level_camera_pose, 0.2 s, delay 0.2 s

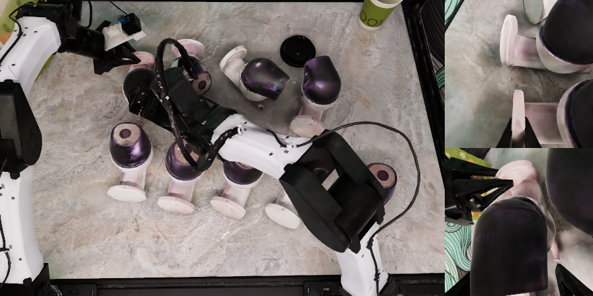R -139 745 393, -60 61 51, 68 73 -6, 83. L -182 765 522, 69 70 18, 20 6 -98, 12. Camera 828, 2 93 37, 100 -2 0
R465686348440561551568573494083 L454691381569570518520506402012

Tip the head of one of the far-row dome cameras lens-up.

R467686349443564552571570492048 L454691381568571518520506402000
